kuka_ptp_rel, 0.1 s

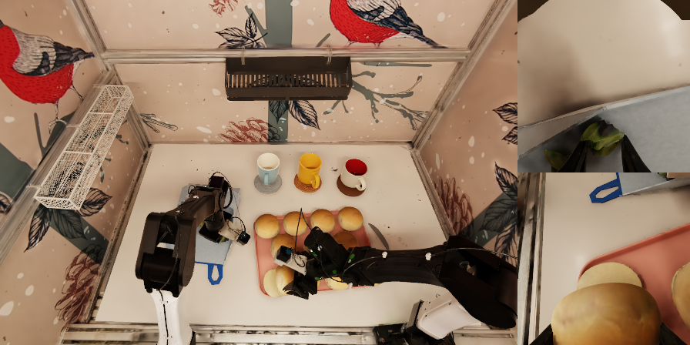R joints 50 90 35 5 -23 -10, 178 13 55, 6 71 -71, 93 -29 -21, 70. L joints -15 116 76 -49 1 108, 354 209 16, 0 0 -100, -84 55 0, 32. Camera -74 108 897, 61 -5 -79, -10 -99 -1

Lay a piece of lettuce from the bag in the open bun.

R: PTP_REL {A1 -0.13, A2 0.18, A3 -0.39, A4 0.44, A5 -0.18, A6 0.16}
R: GRIP(67.9)
L: PTP_REL {A1 0.00, A2 -0.30, A3 0.52, A4 -0.88, A5 0.00, A6 0.01}
L: GRIP(31.2)
